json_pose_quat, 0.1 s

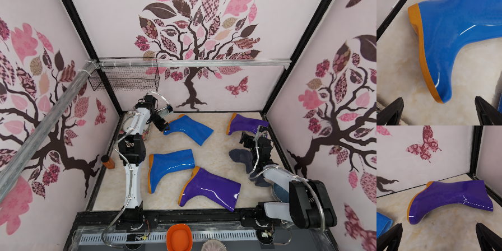R 392 -321 168, 95 -15 -26, -20 -96 -18, 95. L 528 201 120, 28 -41 -87, -83 -55 -1, 95. Camera -123 60 882, 64 -1 -77, -2 -100 0
{"right": {"position": [0.392, -0.321, 0.168], "rotation": [0.007, -0.783, 0.135, -0.607], "gripper": 0.095}, "left": {"position": [0.528, 0.201, 0.120], "rotation": [0.117, 0.851, -0.459, 0.229], "gripper": 0.095}}

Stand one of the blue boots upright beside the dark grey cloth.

{"left": {"position": [0.526, 0.201, 0.117], "rotation": [0.124, 0.851, -0.459, 0.223]}}
